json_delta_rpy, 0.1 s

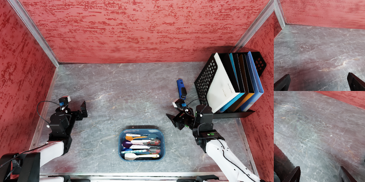R 338 -197 127, 65 54 -54, 65 -76 1, 58. L 389 313 107, 94 0 -34, 3 -100 8, 90. Camera 51 -7 871, 48 -1 -88, 0 -100 1

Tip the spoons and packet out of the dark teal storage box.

{"right": {"position": {"x": -4.7, "y": 10.5, "z": -0.3}, "rotation": {"roll": -0.5, "pitch": 1.2, "yaw": 3.7}, "grip": 0.56}}
